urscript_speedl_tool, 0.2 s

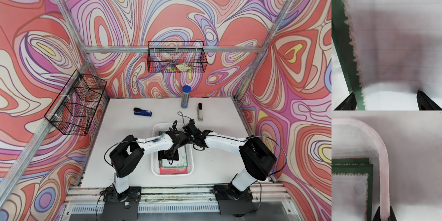R 150 822 440, -11 85 52, 99 10 4, 8. L 5 842 307, -11 99 1, 99 11 2, 74. Camera 882, 0 77 64, 100 0 0

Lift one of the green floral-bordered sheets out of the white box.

speedl(in_tool([-0.004, 0.000, 0.001, 0.02, -0.29, 0.00]), a=5) # right
rq_move(247) # right
speedl(in_tool([0.000, 0.000, 0.002, 0.00, 0.00, 0.00]), a=5) # left
rq_move(52) # left
